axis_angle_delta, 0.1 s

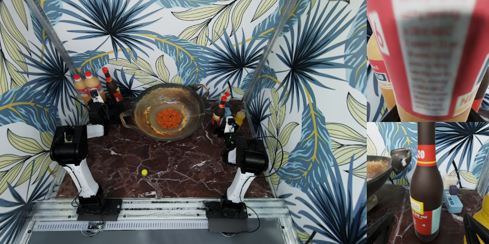R 446 -317 139, 99 14 -2, 14 -99 0, 92. L 537 408 210, 92 40 0, 40 -92 -1, 67. Camera -128 -67 902, 59 -2 -81, 2 -100 4

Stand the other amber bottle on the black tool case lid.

right position: 0.0 0.0 0.0; gripper: 9.2
left position: 0.9 0.5 -1.7; rotation: -0.38 0.48 0.79 3.9; gripper: 2.6
